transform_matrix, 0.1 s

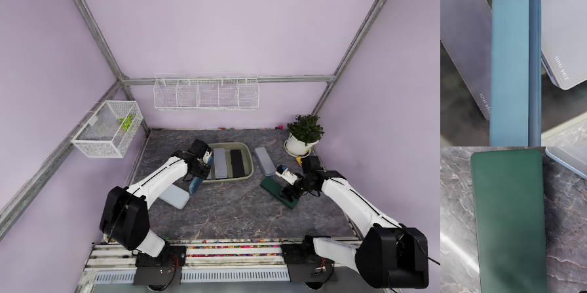R 255 -268 85, 25 25 -94, 67 -74 -2, 89. L 333 140 118, 31 -17 -94, -42 -91 2, 18. Camera -53 57 795, 63 0 -77, -1 -100 -1
right matrix: 0.700 0.667 0.254 0.255 0.620 -0.745 0.246 -0.268 0.353 -0.015 -0.935 0.085; gripper: 0.089
left matrix: 0.855 -0.416 0.311 0.333 -0.383 -0.909 -0.166 0.140 0.351 0.023 -0.936 0.118; gripper: 0.018

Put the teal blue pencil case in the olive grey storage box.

right matrix: 0.633 0.724 0.275 0.257 0.659 -0.690 0.299 -0.260 0.406 -0.008 -0.914 0.088
left matrix: 0.896 -0.208 0.391 0.380 -0.192 -0.978 -0.080 0.146 0.400 -0.003 -0.917 0.129; gripper: 0.000
